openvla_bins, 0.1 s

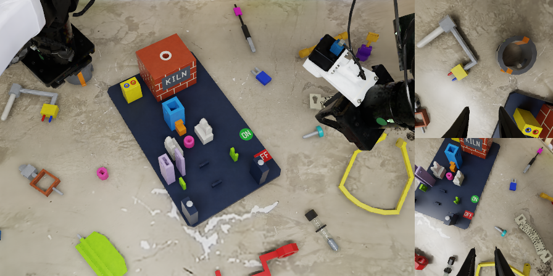R 180 -39 615, -44 2 90, 61 -72 31, 25. L -255 -111 738, -19 30 93, 66 -67 35, 34. Camera 709, 2 -46 -89

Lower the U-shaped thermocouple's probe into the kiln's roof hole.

125 129 128 138 123 119 64 123 127 130 129 121 116 95
